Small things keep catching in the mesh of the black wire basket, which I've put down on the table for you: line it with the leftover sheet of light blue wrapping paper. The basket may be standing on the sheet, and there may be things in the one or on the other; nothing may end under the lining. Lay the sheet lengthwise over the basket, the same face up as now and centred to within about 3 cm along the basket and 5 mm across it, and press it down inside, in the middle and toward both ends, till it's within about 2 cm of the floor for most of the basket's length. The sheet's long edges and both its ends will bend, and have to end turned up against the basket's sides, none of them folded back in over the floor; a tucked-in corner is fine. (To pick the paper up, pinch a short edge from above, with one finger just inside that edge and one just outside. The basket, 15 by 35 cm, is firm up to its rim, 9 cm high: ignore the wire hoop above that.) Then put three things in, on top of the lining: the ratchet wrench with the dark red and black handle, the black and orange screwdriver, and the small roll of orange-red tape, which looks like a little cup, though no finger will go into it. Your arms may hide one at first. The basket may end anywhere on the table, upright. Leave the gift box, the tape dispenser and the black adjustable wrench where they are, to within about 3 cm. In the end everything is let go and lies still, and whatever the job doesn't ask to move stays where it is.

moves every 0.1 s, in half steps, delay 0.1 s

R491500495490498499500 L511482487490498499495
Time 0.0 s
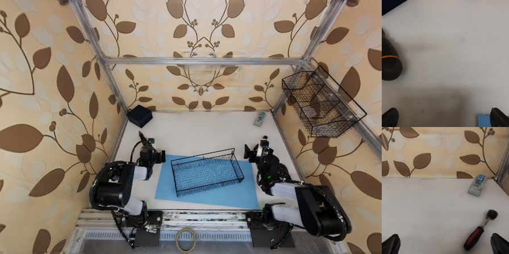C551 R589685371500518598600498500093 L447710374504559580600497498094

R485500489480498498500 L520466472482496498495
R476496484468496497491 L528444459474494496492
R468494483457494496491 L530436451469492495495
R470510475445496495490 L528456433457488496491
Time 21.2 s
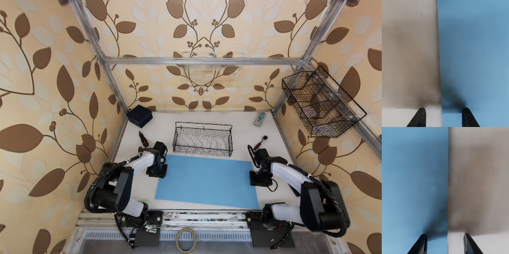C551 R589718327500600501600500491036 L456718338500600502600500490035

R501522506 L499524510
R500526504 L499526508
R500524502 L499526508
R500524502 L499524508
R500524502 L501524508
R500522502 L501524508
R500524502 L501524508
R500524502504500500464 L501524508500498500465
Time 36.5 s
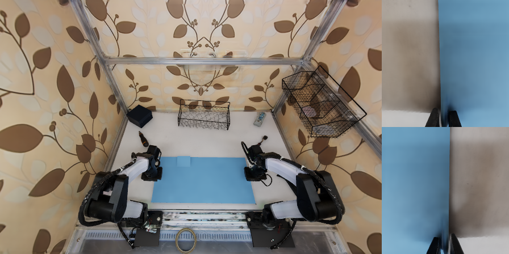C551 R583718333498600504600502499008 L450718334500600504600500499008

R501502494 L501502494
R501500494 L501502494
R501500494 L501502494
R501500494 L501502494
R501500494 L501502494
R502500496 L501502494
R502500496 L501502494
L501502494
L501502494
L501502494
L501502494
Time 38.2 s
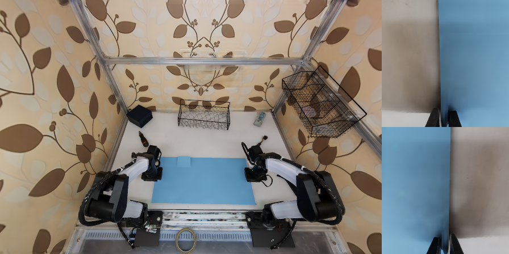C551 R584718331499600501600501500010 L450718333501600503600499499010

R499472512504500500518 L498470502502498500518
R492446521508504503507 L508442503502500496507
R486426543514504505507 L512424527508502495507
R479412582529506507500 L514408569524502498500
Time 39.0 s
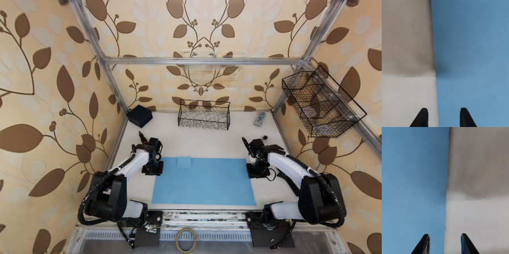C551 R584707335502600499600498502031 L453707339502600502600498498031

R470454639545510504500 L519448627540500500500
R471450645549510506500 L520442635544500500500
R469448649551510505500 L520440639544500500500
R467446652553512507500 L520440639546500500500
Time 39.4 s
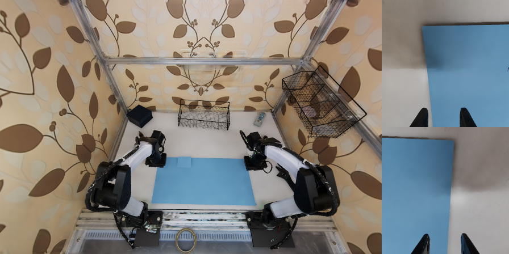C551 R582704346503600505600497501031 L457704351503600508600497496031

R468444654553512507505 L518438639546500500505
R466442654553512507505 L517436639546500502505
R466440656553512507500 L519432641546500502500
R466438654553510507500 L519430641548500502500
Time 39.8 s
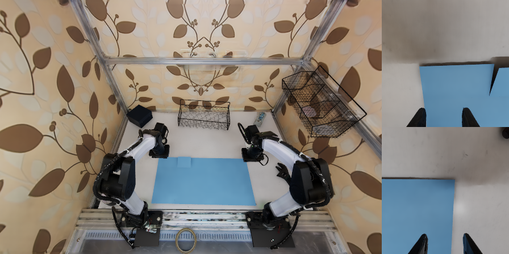C551 R580700357504599513600496500035 L460701364504599517600497495035

R471444629549510508500 L512438613542500502500
R469444629549510510500 L510438614542500502500
R468442635549510510500 L513436621544500502500
R464438654553510509500 L517432639548500502500
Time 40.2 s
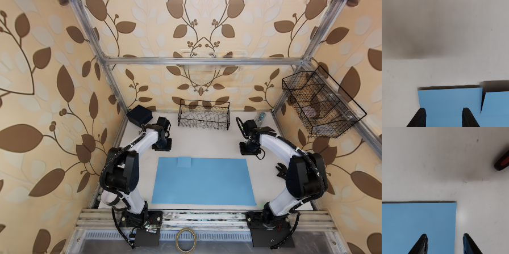C551 R579698366505598520600495499035 L463699374505597523600497495035

R468440633551510509500 L513434617544500502500
R468440631551510509500 L513432617546500502500
R468438635551512509500 L513432623546500502500
R469440629549510510500 L510434612544500500500
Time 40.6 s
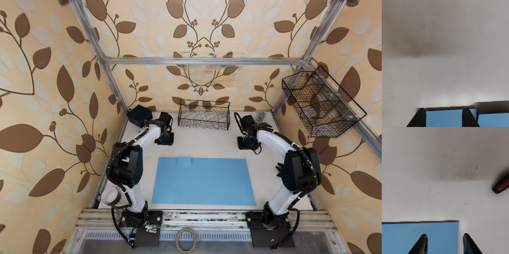C551 R577697376506596527600494498035 L465698384505595530600497494035

R468438635551510511500 L513432619546500500500
R466438638553510511505 L515430623546500502505
R467436629551510511505 L512428613544500502505
R466436636553510511500 L515428621546500502500
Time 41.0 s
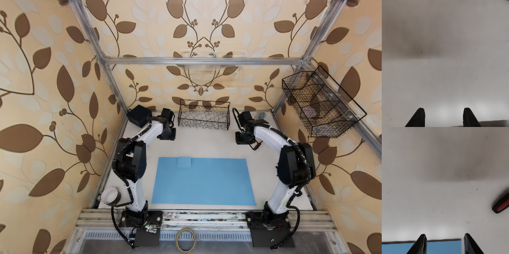C551 R575697385506594533600494498039 L468697394506593536600496493040

R464434640553510511500 L513430623548500502500
R467434629551510511500 L510430614546500502500
R466434634553510513500 L513430617546500502500
R466434638555510513500 L515426623548500500500
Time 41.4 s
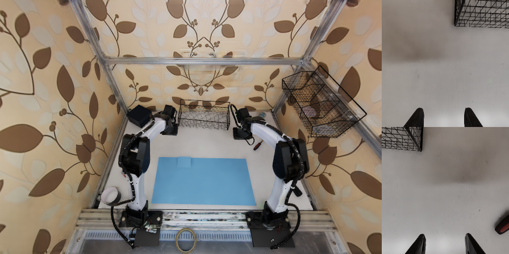C551 R574697393507592538600494497039 L469698402506591540600497492040

R467432627553510513500 L514422615546500500500
R466432636553510513500 L513422617548500500500
R464428640555510513500 L515422623548500502500
R465426630553510513500 L512420611548500502500
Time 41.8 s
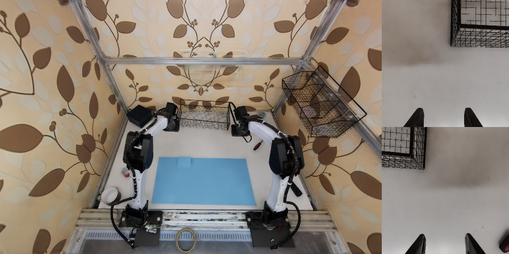C551 R573697402508590544600493496039 L472698413507588546600497491040

R465426630555510513500 L512420615548500502500
R470426609549510514500 L506420592544498500500
R467422619553510513500 L509414606546498500500
R467422619553510513500 L509414604546498500500
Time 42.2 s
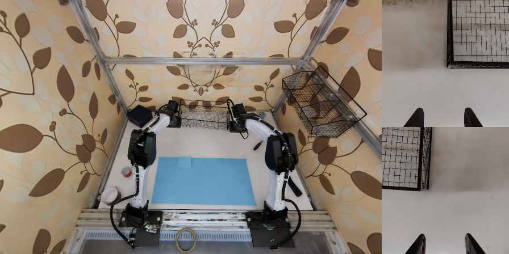C551 R571698410509587548600493495039 L474698420508586551599497490040

R467422621553508513500 L510414608546498500500
R468422611551508513500 L506416594544498500500
R471422605550508516505 L506416586542498500500
R471420599547508514505 L503414580542498500500
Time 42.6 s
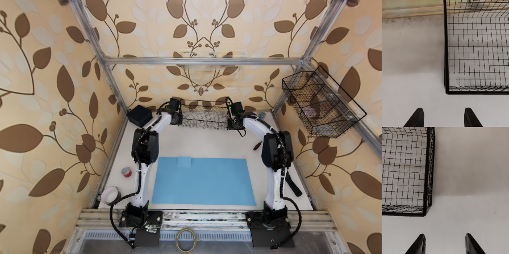C551 R570698416509585552600493494041 L476699427508584554599497489040

R471418597547508514500 L503410580542498500500
R472420595547508514500 L503410580542496500500
R472420591547508514500 L504408584544496500500
R472424591547508514500 L504408586546496500500
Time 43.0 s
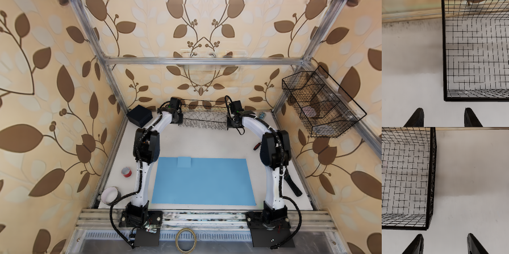C551 R570697419510583554600493493044 L476699429508584554599498489040

R472424593548508516500 L504406586546496498500
R472426589546506516500 L503406582546496498500
R473428585546506516500 L503402578546496498500
R475430579544506516500 L502402572546496498500
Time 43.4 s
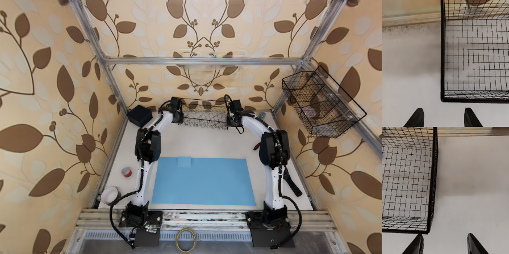C551 R569697421510582556599493493044 L477700431508583555599498488040

R475430579544506516500 L502400572544496498500
R475430579543506514500 L502400572544496498500
R475430579544506516500 L502400572546496498500
R476432572541506514500 L502406566544496496500
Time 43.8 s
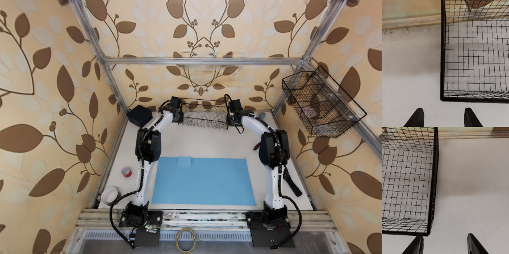C551 R569696424509581558600494492044 L477699433507582557599500489040

R481436558535506513500 L503414558540496494500
R484442548531504509500 L505418554536498495500
R489456537525502508500 L508428543532500493500
R494470527516500505500 L506458520518500494500
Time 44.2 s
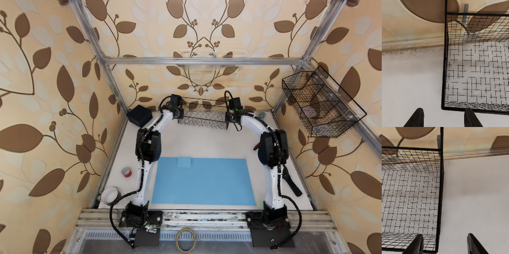C551 R567691429508575566599499490044 L477690440507572569599500490040

R498478518512500503500 L502486500
R499484512508500501500 L501496492
R499490506 L499500488
R500494502 L499502490
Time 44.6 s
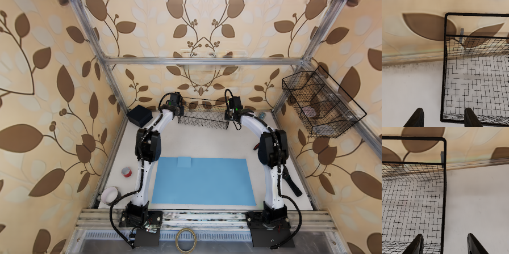C551 R566689431507571570599501489044 L478688441507570571599500490040

L499504492
L501506494
L502508496
L502506496
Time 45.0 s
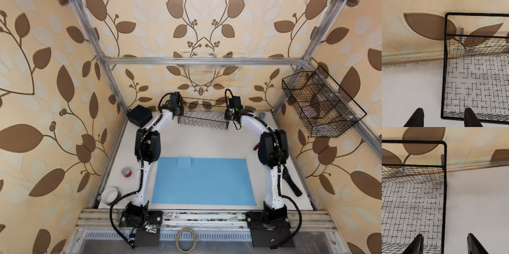C551 R566689431507571570599501489044 L477688441507570571599500490040

L502504498
L502504498
L502504498
hold
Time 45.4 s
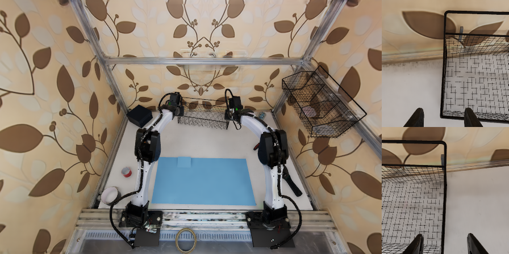C551 R566689431507571570599501489044 L478688440508570571599499490040

hold
hold
hold
hold
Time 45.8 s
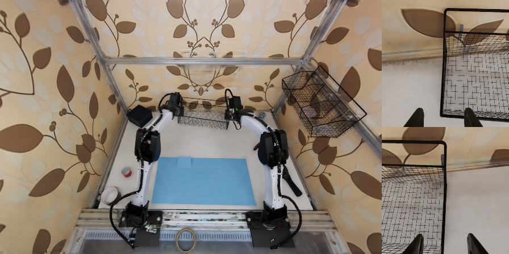C551 R566689431507571570599501489044 L478688440508571570599499489040

R501510514496502500500 L502508520504504502500
R501522528492506501500 L502518540508506501500
R502538542488508501500 L503530558512508501500
R505566538482510500500 L502554564512508501500
R510578517478508500500 L497574553506508501500
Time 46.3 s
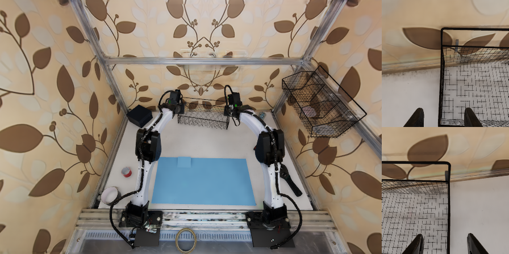C551 R564687438507570571599502488044 L479685446511565575599499487040

R512578505480506498500 L494578543
R512564501486506499500 L497562536
R511552507492504501500 L499546536
R511544509494504501500 L499538530
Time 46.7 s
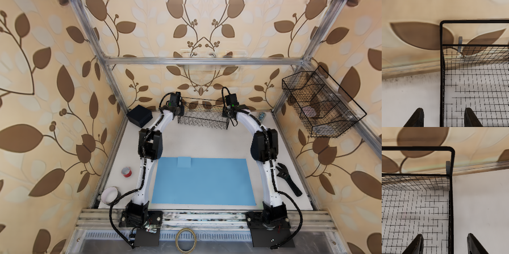C551 R564694439508574566599501487044 L479692449512566574599499485040

R509542509494504501500 L496544524
R511540511 L496550522
R511542511 L494554521
R513546509494504501500 L494558523
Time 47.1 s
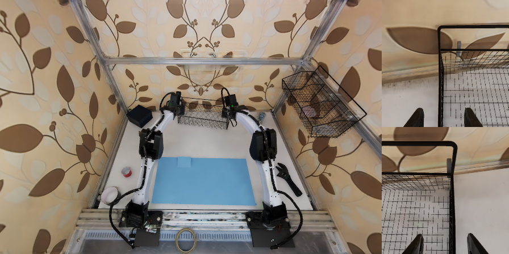C551 R564696440509574566599500487044 L480693451512565575599499484040

R511546509 L494558521
R511542507 L494550521
R511536507 L493544517
R511530507 L491536517
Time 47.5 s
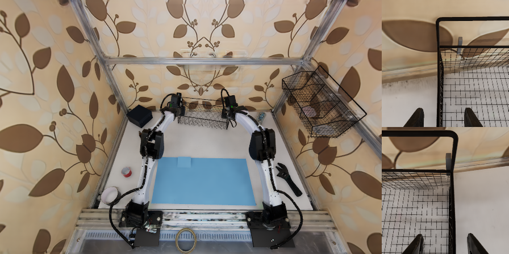C551 R564698440509575565599500486044 L480696452512565575599499484040

R511528507 L491534515
R511526507 L491536515
R509526507 L491536515
R509526507 L493534511
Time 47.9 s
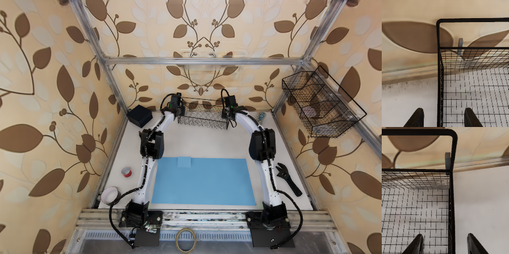C551 R565699441509575565599500486044 L479698453512565575599500484040

R509526505 L497524506
R504518502 L500506504
R500504502 L502498502
R496496502
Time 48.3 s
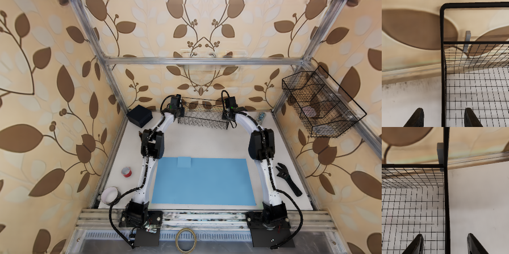C551 R566702441510577564599500484044 L479701454512565575599500484040

R496496500
R498496500
hold
hold
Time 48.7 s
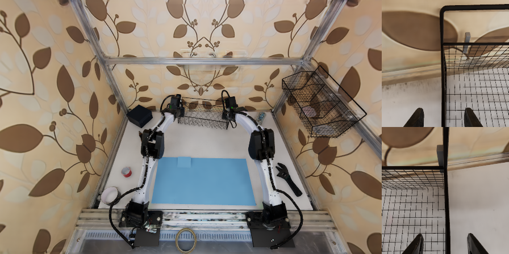C551 R566702441510576564599500484044 L479701454512565575599500484040

hold
hold
R498498498500498500460 L502502498500500500460
R498500498500498500460 L502502500500500500460
R500498498500498500478 L502502500500500500484
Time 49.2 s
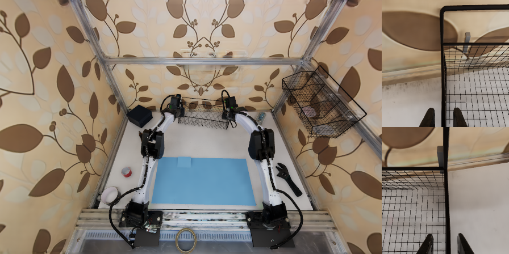C551 R567702441510576564599500484004 L478701454512565575599500485003

L502502498
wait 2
R497478488 L501480488
R496458478 L500458478
R497438462 L497440462
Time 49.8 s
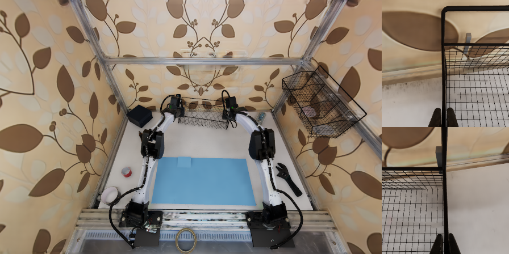C551 R567702441510576565599500485004 L478701454512564576599499485003

R495418448 L491420449
R494416434 L487418425498498502498
R494412432506496499498 L488414413502494502498
R492414434512492499498 L488418407506492499498
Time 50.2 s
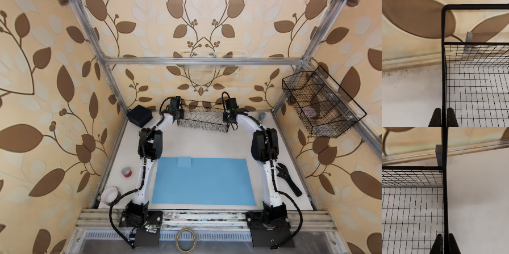C551 R566702430509581558599500485004 L478701443512569571599499485003

R493412442516492499498 L484416413512490499498
R494412476522494500498 L488416451518492498498
R492412483524492500498 L488416453520492498498
R490414481528492499498 L489416449520492498498
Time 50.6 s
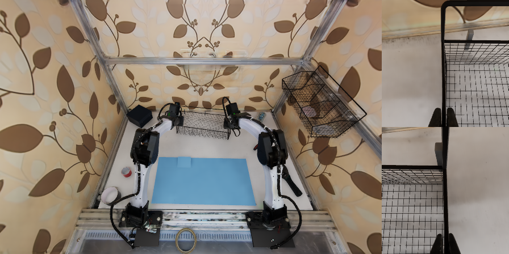C551 R565702419507583555599500487004 L477701430510572569599499487003

R491412487526492500498 L490416459520492498498
R490414481526492500498 L486418451518492500498
R488416481526492500498 L487418447520490500498
R489414489526492500498 L486418459520492500498
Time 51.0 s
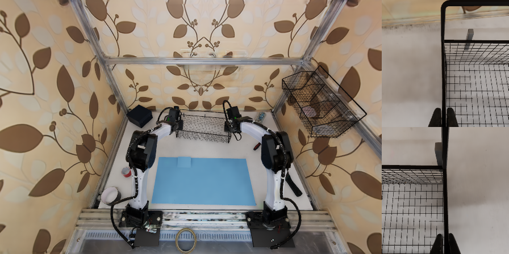C551 R565702411506583555599500490004 L476701419508572569599499489003

R488414483526492500498 L484420451520490500498
R488416483528492499498 L485420449522490500498
R489416491528492499498 L486420461522490500498
R489416487528492499498 L484420455520490500498
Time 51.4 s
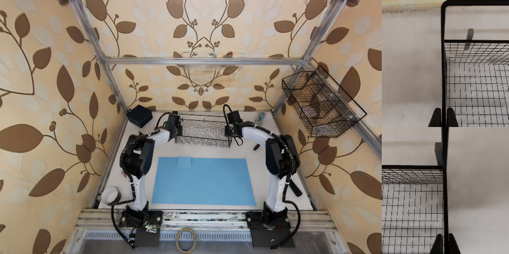C551 R564702402504584554600500493004 L475701408506573568600499492003

R487418485528492499498 L486422451522490500498
R488416495528492499498 L485422463522490500498
R487420491528492499498 L482424459522490500498
R488422497530492499498 L487428465524490500498
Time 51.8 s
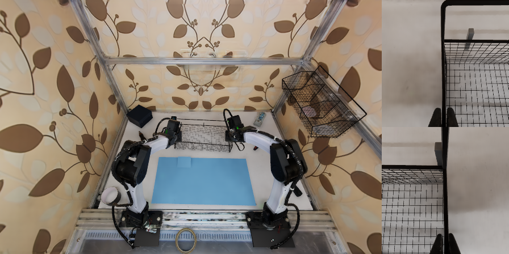C551 R563702395503584554600500495004 L475701399504573568600499495003

R488424501530492499498 L485428469524490500498
R489434509528494499498 L486438483524492500498
R490446521530496501498 L488450499524494500498
R491446529530496501498 L491450507524494500498
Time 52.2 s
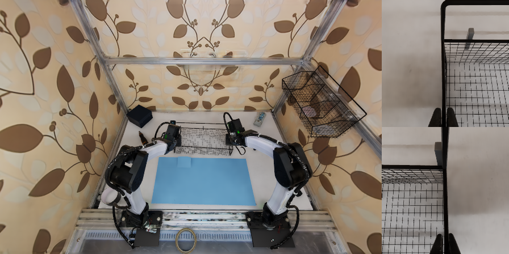C551 R563702390502583555600500497004 L474701392503572569600499496003

R491456531526496500498 L491462511520494500498
R491468531524496500498 L491472513518494500498
R491474531522496500498 L489478513516494501498
R491474531522496500498 L491478513516494501498
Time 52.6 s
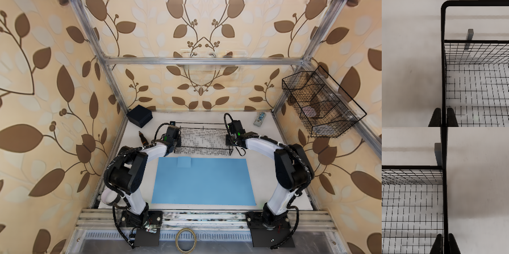C551 R563702390501581558600501497003 L474701392503570571600499497003

R491478529518496498498 L491482511514496501498
R491484529518496498498 L493488511512496503498
R491490529516496499498 L493494511512496501498
R492496527516496499498 L495500509510496501498
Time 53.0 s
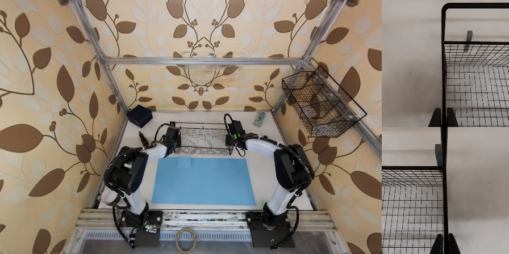C551 R563702390501580560600501497004 L474701392503568573600499497003

R492498527514496499498 L493502509508496501498
R492498525512496499498 L495502509506496501498
R492498523510496499498 L495502507506498501498
R492498521510496499498 L494502505
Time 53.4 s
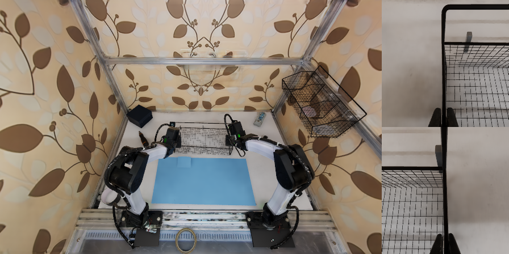C551 R563702391501579562600501497003 L474701393503567574600499497003

R492498521510496499498 L494502505
R492498521510496499498 L494502505
R492498521508496499498 L494502505
R492498519508496499498 L494502503
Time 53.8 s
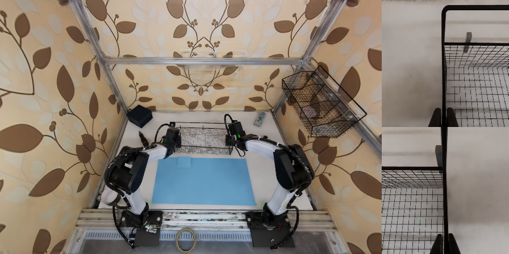C551 R563702391501578562600501497004 L474701393503566575600499497003

R492498519508496499498 L496502502
R491498517506498499498 L496502500
R493498515506498499498 L496502500
R493498511 L498502498
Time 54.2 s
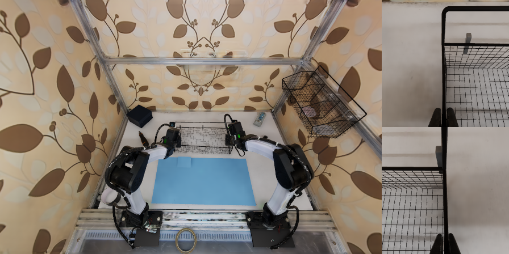C551 R562702393501577564600500498004 L474700394502564577600499498003

R495498507 L498502496
R496498502 L500502496
R496498500 L500502496
L500502496
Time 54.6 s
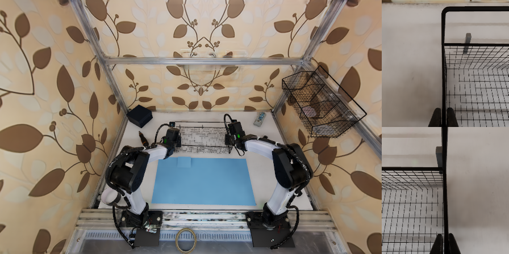C551 R562702393501576565600500499004 L473700394502564577600499498003

L500502496
R498498500500500500534 L500502496496500500534
R498498500500500500534 L500502496496500500534
R500500496498500500522 L500502496496500500522
R507500491494502499500
R509472487486502499500 L501474494488500499500
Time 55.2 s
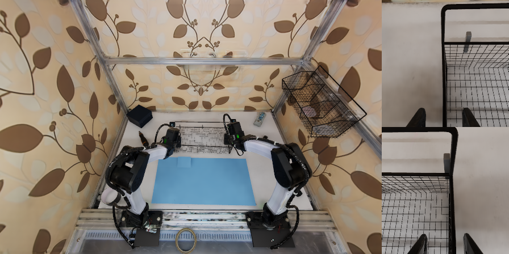C551 R560702395500574567600501499036 L473701394502565576600500498036

R509444483480502498500 L501446490480500500500
R513422471472502499500 L496418480472498499500
R520414454464502499500 L492394473470496497500
R533440421460502498500 L479416446468496497500
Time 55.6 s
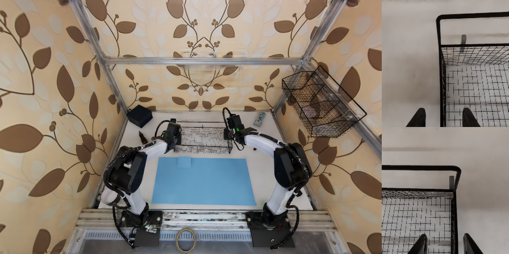C551 R559690397499578562600501500036 L474692393502573568600501496036

R543466396458502498500 L469454422464496499500
R553496377457502496500 L461494401460496502500
R553506377460504498500 L461502401462496501500
R551514379462504497500 L464496407468496499500
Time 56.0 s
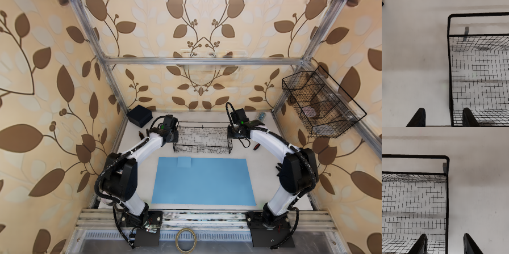C551 R563683386499586552600501501036 L469687383501584554600502496036

R551522377462502497500 L464492409472496497500
R551526377462502497500 L464498409472496497500
R549528377462502497500 L463510405470496499500
R547528379462502497500 L463520403468498501500
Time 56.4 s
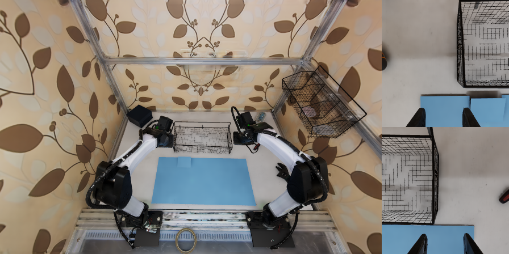C551 R569684373499592540600501499036 L464685371501590543600500497036

R545530379462502497500 L465522403466498501500
R545534379462500497500 L465524405468498501500
R545536377462500497500 L465524405468498501500
R543536376464498497500 L465526403468500501500
